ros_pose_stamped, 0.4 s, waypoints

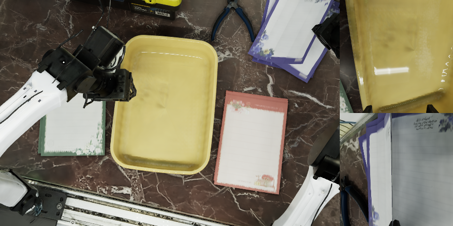R 574 -328 92, 47 44 -77, -25 -77 -59, 0. L 291 106 148, 11 -35 -93, 11 -93 36, 45. Camera 74 -53 1078, 20 4 -98, 21 -98 0
right_pose: {position: {x: 0.5737, y: -0.3278, z: 0.0918}, orientation: {x: -0.919, y: 0.196, z: -0.197, w: 0.280}}
right_gripper: {position: 0.0003}
left_pose: {position: {x: 0.2914, y: 0.1064, z: 0.1484}, orientation: {x: 0.980, y: 0.063, z: 0.046, w: 0.182}}
left_gripper: {position: 0.0449}

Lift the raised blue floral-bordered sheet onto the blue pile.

right_pose: {position: {x: 0.5693, y: -0.3628, z: 0.0253}, orientation: {x: -0.918, y: 0.179, z: -0.207, w: 0.286}}
left_pose: {position: {x: 0.2918, y: 0.1064, z: 0.1479}, orientation: {x: 0.981, y: 0.062, z: 0.041, w: 0.176}}
left_gripper: {position: 0.0461}
